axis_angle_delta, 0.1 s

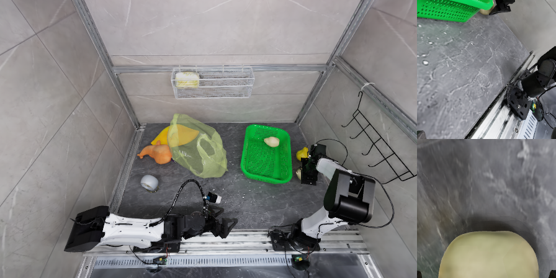R 318 -457 49, 28 -27 -92, -92 18 -34, 90. L 77 -1 144, 35 -87 -33, -63 -48 61, 93. Camera -123 76 883, 64 0 -77, -1 -100 0

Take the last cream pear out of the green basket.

right position: 0.4 0.0 7.1; rotation: -0.82 -0.49 0.30 1.5; gripper: 9.0
left position: 0.0 0.0 0.0; gripper: 9.3
